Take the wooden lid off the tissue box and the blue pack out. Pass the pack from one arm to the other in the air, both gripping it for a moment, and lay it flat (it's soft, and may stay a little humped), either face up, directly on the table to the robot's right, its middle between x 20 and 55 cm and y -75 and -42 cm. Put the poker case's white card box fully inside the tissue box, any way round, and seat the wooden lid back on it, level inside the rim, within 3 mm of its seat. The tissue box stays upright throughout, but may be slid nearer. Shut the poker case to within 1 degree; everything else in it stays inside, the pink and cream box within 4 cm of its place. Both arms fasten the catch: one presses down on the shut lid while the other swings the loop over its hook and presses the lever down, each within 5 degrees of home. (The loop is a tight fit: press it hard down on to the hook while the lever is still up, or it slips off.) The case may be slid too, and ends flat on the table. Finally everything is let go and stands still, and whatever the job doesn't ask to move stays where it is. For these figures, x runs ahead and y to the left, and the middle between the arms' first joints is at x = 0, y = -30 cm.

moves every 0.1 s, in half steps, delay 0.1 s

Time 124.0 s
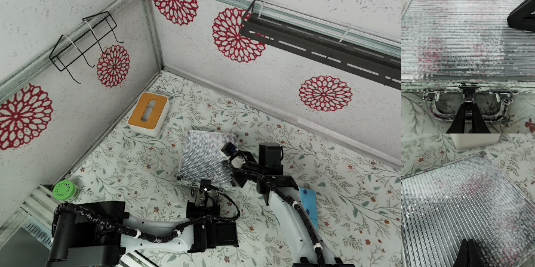C561 R517673318437562548560499580000 L501683296509567573599501487009

R505530492488504496500 L492510484452500513500
R504530491488504496500 L492508484452500513500
R504530491488504496500 L491508482452502513500
R504530491488504496500 L491508482452502513500
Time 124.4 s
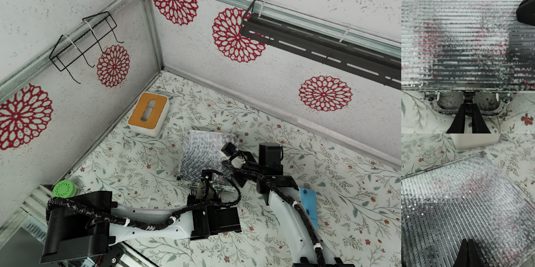C561 R517673318437562548560499580000 L501682296507581558599501487009

R504530491488504496500 L491506482453502512500
R504530491488504496500 L492506484455502511500
R504530491490504494500 L495504487457500509500
R504530491490504494500 L497502490466500509500
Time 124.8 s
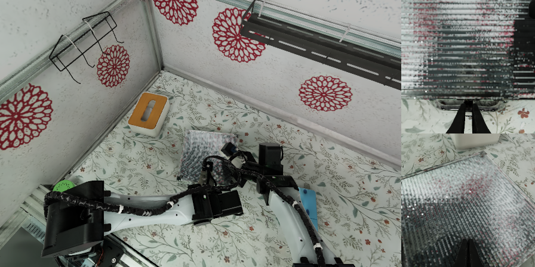C561 R517673318437562548560499580000 L501681296506590543599500487009

R504530491488504496500 L500500496475500508500
R504530491487504494500 L501502497485500506500
R504530491487504494500 L503500498493500504500
R505530492487504494500 L507498503499500503530
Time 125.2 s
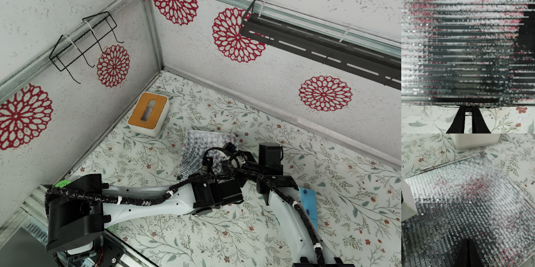C561 R517673318437562548560499580000 L501681296505593535599500487009

R507530491488504496500 L507496508504498502530
R507530491490504494500 L511496510518498499518
R506530490490504494500 L512496512532496495500
R504530491490504494500 L510498506545496494500
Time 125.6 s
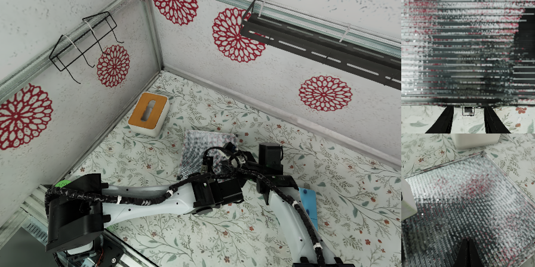C561 R517673318437562548560499580000 L501681298505591542599501487038

R504530491490504494500 L506498494551496493500
R504530491490504494500 L508490490554494489500
R506530490490504494500 L509484495554492484500
R507530491490504494500 L508482498555490483500
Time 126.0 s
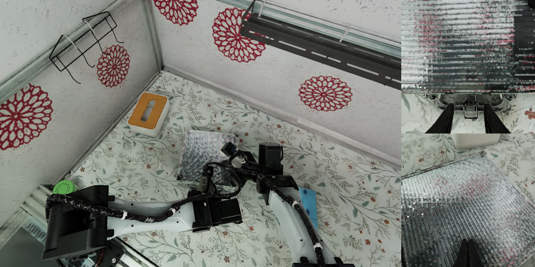C561 R517673318437562548560499580000 L500682294506579561599504485038

R507530491490504494500 L507484496555492483500
R504530491490504494500 L507488496553492483500
R504530491490504494500 L504496495552492485500
R504530491490504494500 L502508496551492488500
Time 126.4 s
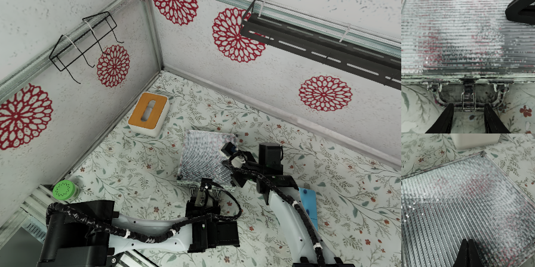C561 R517673318437562548560499580000 L501680293510565575599501486038

R504530491490504494500 L500518496549494492500
R504530491490504494500 L497522495544496492500
R506530490490504494500 L497520495540496493500
R507530491490504494500 L501512497532496490500
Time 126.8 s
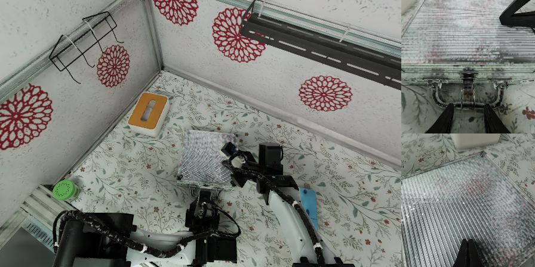C561 R517673318437562548560499580000 L500683291511549586599501487038

R507530491490504494500 L501514497522496494500
R504530491490504494500 L498516497516498495500
R504530491490504494500 L495522496512498500500
R504530491490504494500 L496526493510500501500
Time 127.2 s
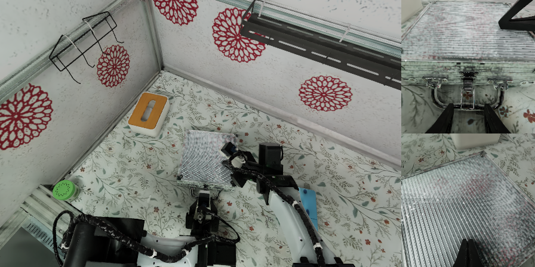C561 R517673318437562548560499580000 L501684291511543589599499488038

R505530492490504494500 L493526492509500504500
R507530491490504494500 L496522493508500502500
R504530491490504494500 L497518495508500502500
R504530491490504494500 L495516496508500502500
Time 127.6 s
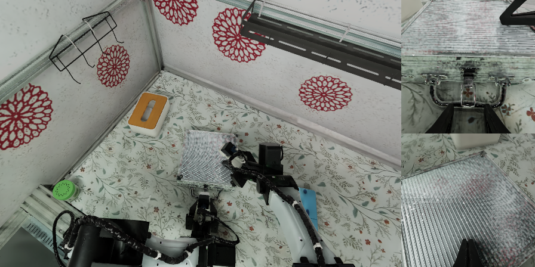C561 R517673318437562548560499580000 L500685291511543590599500488038

R504530491490504494500 L495514496507500503500
R507530491490504494500 L495514496507500503500
R507530491490504494500 L495514496507500503500
R504530491490504494500 L495512496507500503500
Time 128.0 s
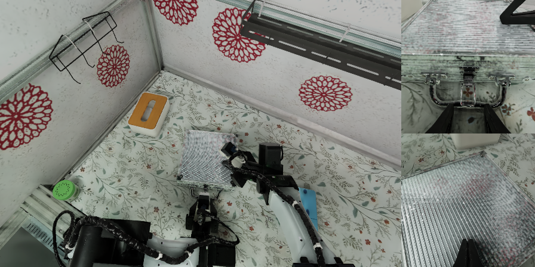C561 R517673318437562548560499580000 L500687291511542590599501488038

R504530491490504494500 L498506497
R504530491490504494500
R507530491490504494500
R507530491490504494500
